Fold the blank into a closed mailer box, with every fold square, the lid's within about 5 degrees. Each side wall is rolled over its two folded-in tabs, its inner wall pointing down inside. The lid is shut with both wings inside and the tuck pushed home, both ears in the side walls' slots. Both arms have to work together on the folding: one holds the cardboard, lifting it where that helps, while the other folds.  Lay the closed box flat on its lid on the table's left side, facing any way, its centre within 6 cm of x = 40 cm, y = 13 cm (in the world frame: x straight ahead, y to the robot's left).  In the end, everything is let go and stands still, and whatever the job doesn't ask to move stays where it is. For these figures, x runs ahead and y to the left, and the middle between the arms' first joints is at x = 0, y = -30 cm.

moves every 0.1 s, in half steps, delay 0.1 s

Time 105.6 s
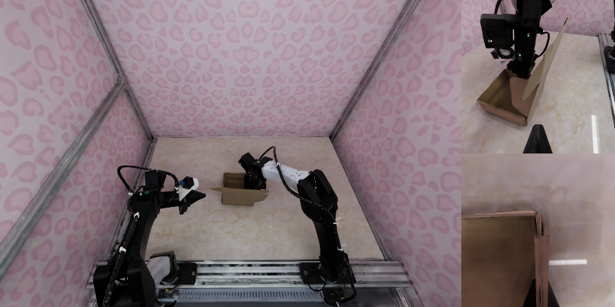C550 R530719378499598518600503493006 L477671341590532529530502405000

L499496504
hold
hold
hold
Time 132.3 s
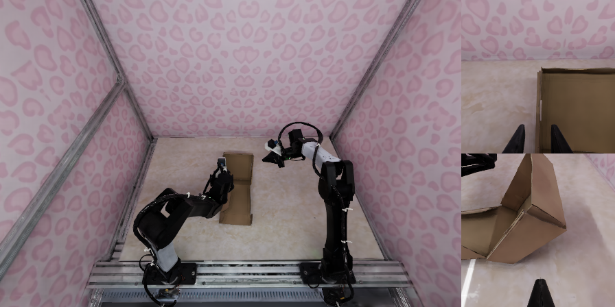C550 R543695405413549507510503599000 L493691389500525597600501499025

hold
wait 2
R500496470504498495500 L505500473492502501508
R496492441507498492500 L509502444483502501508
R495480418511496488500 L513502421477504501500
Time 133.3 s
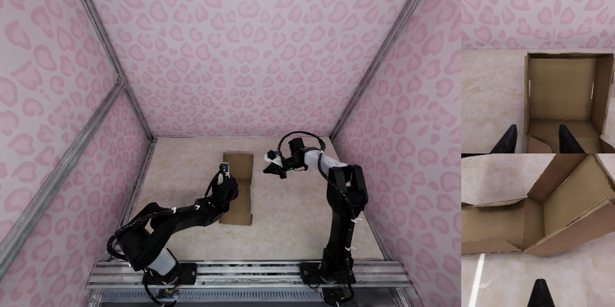C550 R542695385416555505508503600000 L498687372506536593600498494041

R494464428523494486500 L494534410464498511508
R494466425523494486500 L496526411466496508500
R469476441522494484500 L505530419471494506508
R446488458519492485500 L509534426476494506508
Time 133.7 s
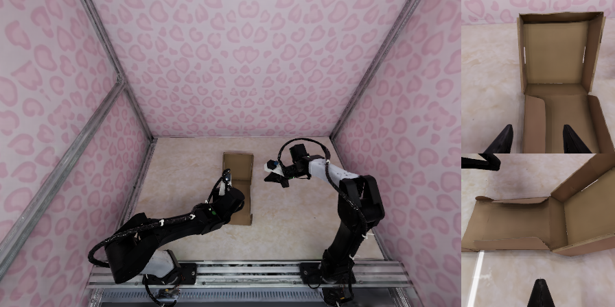C550 R541693371420560505504497600000 L500691358507551586600500491052

R429500475516492485500 L510542434479492506500
R425508479512494484500 L510548437482492505507
R428510482509496484500 L515550441485490505507
R431510487508498485500 L518550446488492505500
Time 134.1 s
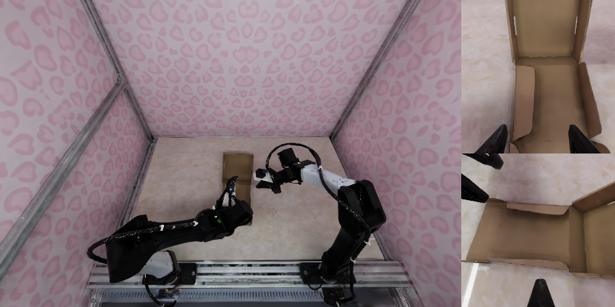C550 R528695364425566501495493600000 L504698346508559580600500491062

R450508496506502490500 L510536464490490505500
R459508504508504491500 L507526474495490503508
R462502510508504491500 L507520480495490503508
R459500507508502494500 L510522480496494505500
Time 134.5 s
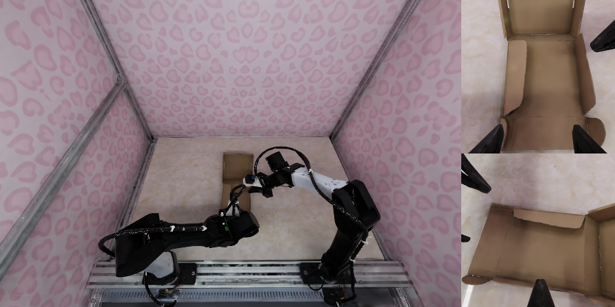C550 R521698360429570499492493599000 L507703339506563577600500492070

R459498507508500494500 L509520481498494506500
R467492511508502497500 L505518486498494506500
R471488515510502498500 L504514490498494506500
R474486514508502499500 L501512493499496507500
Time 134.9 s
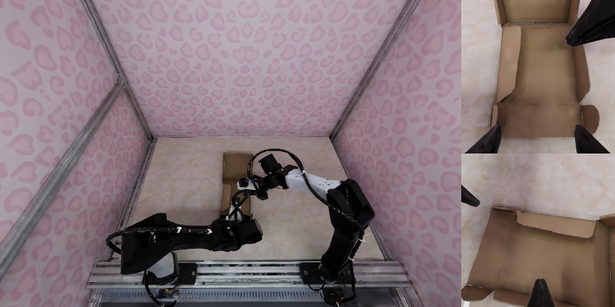C550 R516700359431573498490494599000 L508706336506565576600499493070

R473488513508502499500 L502512491499496507500
R471488512508502499500 L502514491499498507500
R471488512508500499500 L504514493499496507500
R477484514508502499500 L500510497499496507500
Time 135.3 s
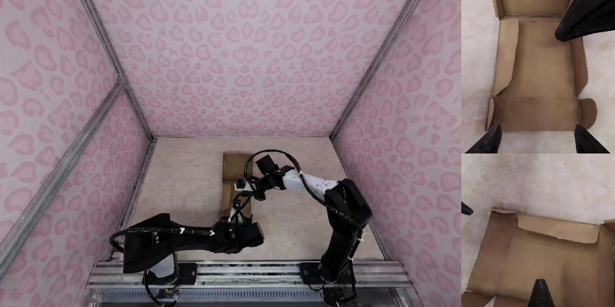C550 R514701357433574497489494599000 L509707334506566575600499493070

R483482517507502501500 L499506502501496508500
R488482516507502501500 L497504503502498507500
R488484516507502501500 L499504504502498507500
R490484515507502501500 L497504503501498508500
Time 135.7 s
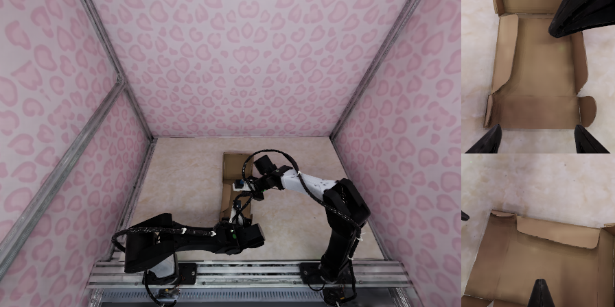C550 R513701358433574498489493599000 L509708333506567574600499494070

R491486513507502501500 L497504503501498508500
R491486511506502502500 L497502503502498507500
R493490508 L497500503
R495492506
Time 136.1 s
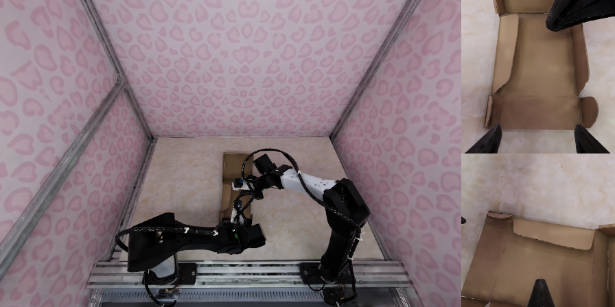C550 R512700359433574500490491599000 L509708333503566575600501495070

R496494505
R497494503
R499496502
hold
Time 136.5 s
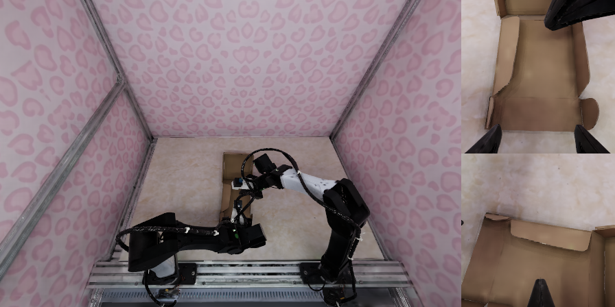C550 R511700360432574501490490599000 L509708334503566575600501495070

hold
R492508503 L499530507
R485520508 L498558517500502500500
R482524508 L495568517
R479538511500500497500 L493570517
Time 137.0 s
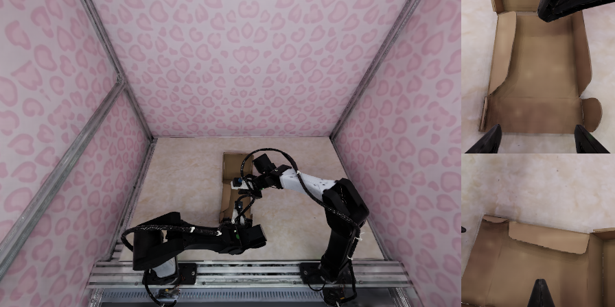C550 R510701360432573501490489599000 L509714335502566575600503495070

R478544513 L501560517
R474546517 L505554515500504494500
R471548517501502496500 L502554513
R477548517 L502536507
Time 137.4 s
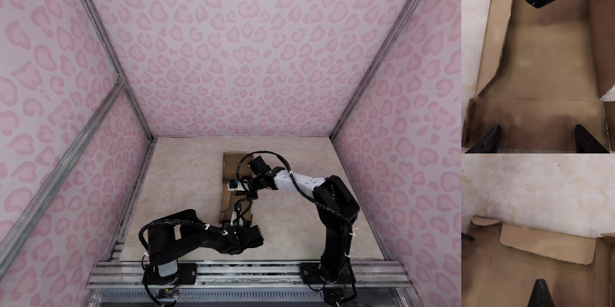C550 R506707362433574501490490599000 L509722337501565576600504495070

R481546515 L502522504
R491548513 L493520499
R495550512 L490520496494504500500
R498536509 L488520495493504502500
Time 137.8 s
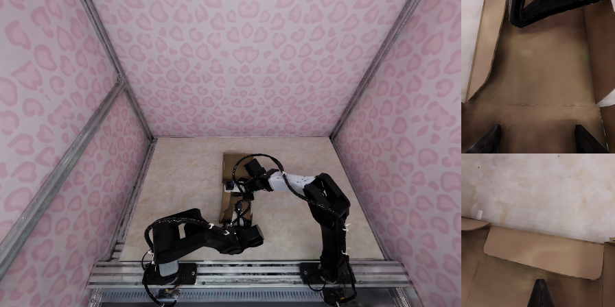C550 R504713364434575501490489599000 L510723338503563577600501495070

R500526503 L488520495493502502500
R492518501 L490520494493502502500
R483516498 L488520492492502503500
R477508496 L488518492492502503500
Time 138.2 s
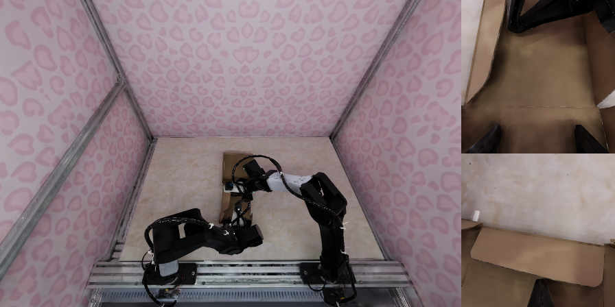C550 R502715365433574502490488599000 L510723339504562578600501494070

R477496496 L491518492492500503500
R480488498 L491518492492500503500
R484486497 L489518491492500503500
R484492494495502496500 L491518492492500503500
